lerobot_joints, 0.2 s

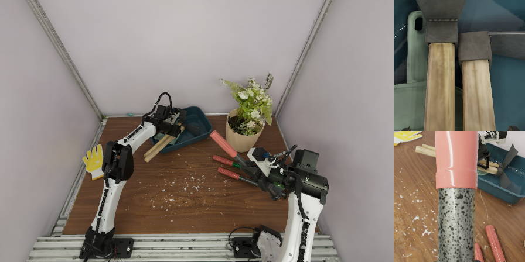R joints -25 52 67 -78 -63 -68, 201 -232 305, 57 72 -40, 81 -57 12, 22. L joints -21 142 124 -35 5 4, 578 69 67, 53 -30 -79, -46 -88 3, 66. Camera -127 -70 883, 65 1 -76, 0 -100 -1
{"right_j1.pos": -24.7, "right_j2.pos": 52.5, "right_j3.pos": 66.7, "right_j4.pos": -78.2, "right_j5.pos": -62.8, "right_j6.pos": -68.0, "right_grip.pos": 23, "left_j1.pos": -21.1, "left_j2.pos": 141.9, "left_j3.pos": 123.6, "left_j4.pos": -34.5, "left_j5.pos": 5.4, "left_j6.pos": 4.4, "left_grip.pos": 71}

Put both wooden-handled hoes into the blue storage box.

{"right_j1.pos": -19.0, "right_j2.pos": 50.1, "right_j3.pos": 63.8, "right_j4.pos": -69.0, "right_j5.pos": -63.9, "right_j6.pos": -58.2, "right_grip.pos": 0, "left_j1.pos": -21.2, "left_j2.pos": 140.2, "left_j3.pos": 122.7, "left_j4.pos": -36.7, "left_j5.pos": 5.4, "left_j6.pos": 4.4, "left_grip.pos": 73}
